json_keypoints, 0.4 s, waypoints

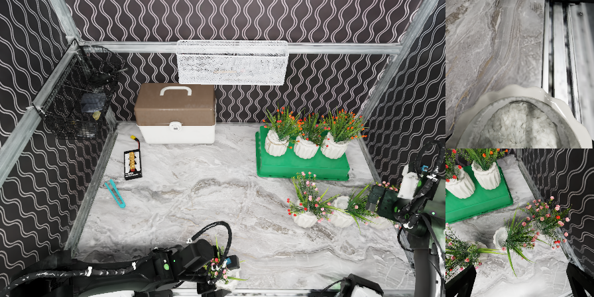R 200 -386 279, 65 -26 -71, -37 -93 0, 99. L 73 50 42, 8 -69 -72, -99 -12 0, 92. Camera -129 61 894, 63 0 -77, 1 -100 1
{"right": {"points": [122.1, -354.7, 364.2, 222.1, -330.5, 278.6, 178.6, -440.8, 278.6]}, "left": {"points": [63.3, 132.9, 127.6, 17.6, 43.2, 41.7, 128.6, 56.3, 41.7]}}

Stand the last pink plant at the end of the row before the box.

{"right": {"points": [122.3, -354.8, 364.2, 222.5, -329.9, 278.5, 178.4, -441.5, 278.5]}, "left": {"points": [62.4, 134.1, 130.9, 19.6, 46.1, 44.0, 123.6, 58.4, 43.4]}}
